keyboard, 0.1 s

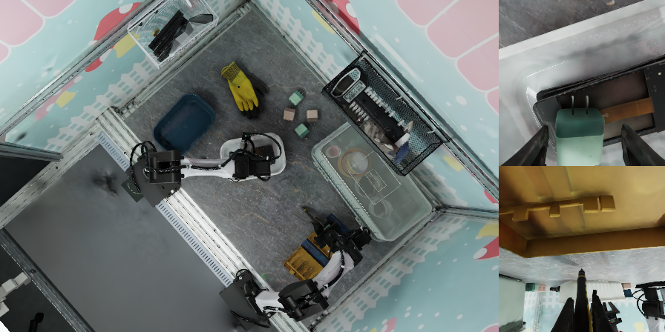R 254 1458 -136, -42 76 49, -78 -3 -62, 16. L -19 1455 103, 4 97 25, 99 -1 -12, 64. Camera 1517, 0 100 5, 100 0 0

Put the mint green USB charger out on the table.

R> f1 x3
